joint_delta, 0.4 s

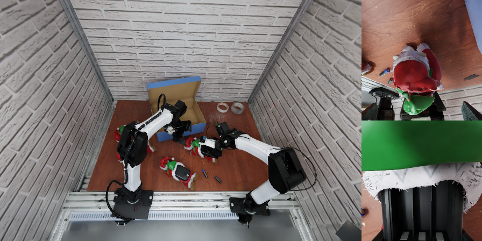R joints 28 94 57 -36 -21 -48, 275 -94 71, 9 44 -90, 98 -19 0, 67. L joints -28 108 92 -63 29 -102, 312 46 149, -8 -50 -86, 95 -29 8, 93. Camera -135 83 886, 61 1 -79, 7 -100 4

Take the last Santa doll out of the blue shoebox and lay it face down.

R500500500500500500459 L494511486485484486501
